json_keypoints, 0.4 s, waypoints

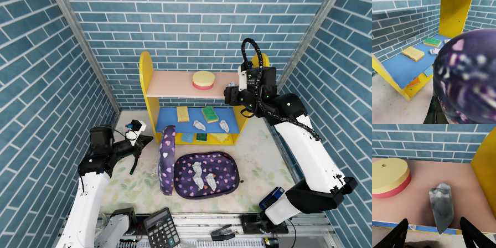R 419 -151 434, 89 7 -45, 9 -100 1, 77. L 286 206 288, 60 -72 -35, -77 -64 1, 0. Camera -57 61 798, 64 -1 -77, -1 -100 1
{"right": {"points": [312.0, -159.3, 487.6, 414.8, -102.2, 433.6, 423.2, -198.9, 434.4]}, "left": {"points": [213.9, 292.7, 329.8, 277.9, 199.8, 287.8, 293.2, 212.6, 287.6]}}

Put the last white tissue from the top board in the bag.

{"right": {"points": [314.9, -168.3, 505.3, 421.9, -113.2, 457.2, 427.7, -211.1, 457.9]}, "left": {"points": [213.9, 292.7, 330.1, 277.9, 199.8, 288.1, 293.3, 212.6, 287.8]}}
